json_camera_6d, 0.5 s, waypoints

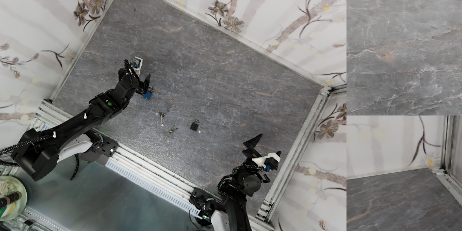R 376 117 758, 68 -72 11, 72 69 0, 95. L -142 -183 820, 28 -69 66, 93 38 1, 81. Camera 920, 1 -5 -100
{"right": {"position": [0.376, 0.117, 0.758], "rotation": [0.075, -0.079, -0.994, 0.725, 0.689, 0.000], "gripper": 0.095}, "left": {"position": [-0.142, -0.183, 0.820], "rotation": [0.257, -0.612, -0.748, 0.926, 0.378, 0.008], "gripper": 0.081}}

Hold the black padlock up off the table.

{"right": {"position": [0.376, 0.117, 0.757], "rotation": [0.075, -0.079, -0.994, 0.725, 0.689, 0.000], "gripper": 0.095}, "left": {"position": [-0.079, -0.096, 0.804], "rotation": [0.306, -0.784, -0.540, 0.937, 0.349, 0.024], "gripper": 0.069}}
